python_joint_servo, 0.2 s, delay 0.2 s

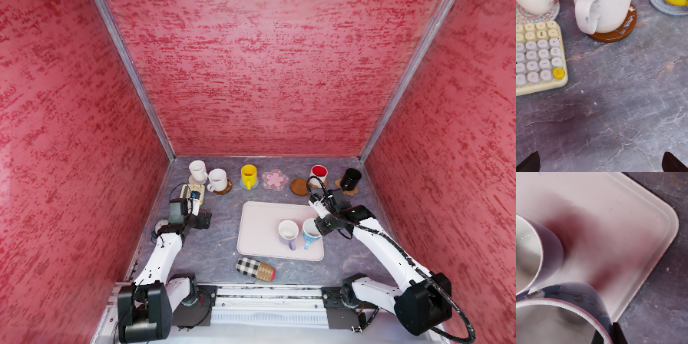R joints 20 66 53 -54 -4 -9, 239 -206 140, 34 20 -92, 50 -87 0, 8. L joints 6 59 32 -20 12 12, 295 301 111, 68 -13 -72, -18 -98 0, 91. Camera -149 37 928, 64 1 -76, 1 -100 0
right.servo_j([0.357, 1.148, 0.922, -0.939, -0.075, -0.163])
right.gripper.move(0.008)
left.servo_j([0.111, 1.035, 0.561, -0.343, 0.204, 0.201])
left.gripper.move(0.091)

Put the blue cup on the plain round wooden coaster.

right.servo_j([0.355, 1.145, 0.919, -0.928, -0.074, -0.157])
right.gripper.move(0.000)
left.gripper.move(0.092)
